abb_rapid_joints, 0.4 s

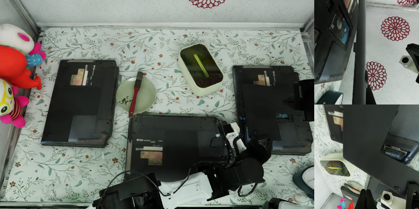R joints -20 85 82 -73 -19 68, 300 -353 217, 34 23 -91, -93 -5 -36, 0. L joints -77 137 91 35 -24 -100, 216 -312 138, 60 -78 -16, 18 -6 98, 2. Camera 54 23 821, 39 -2 -92, -5 -100 0
T_ROB_R: MoveAbsJ [-19.5,84.8,81.8,-73.3,-19.5,67.6], vmax, fine, tool0;
T_ROB_R: g_MoveTo 0.0;
T_ROB_L: MoveAbsJ [-76.8,137.3,91.4,35.3,-24.5,-100.4], vmax, fine, tool0;
T_ROB_L: g_MoveTo 1.8;

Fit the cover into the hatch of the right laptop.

T_ROB_L: MoveAbsJ [-77.6,142.2,99.2,29.8,-28.7,-109.1], vmax, fine, tool0;
T_ROB_L: g_MoveTo 0.0;
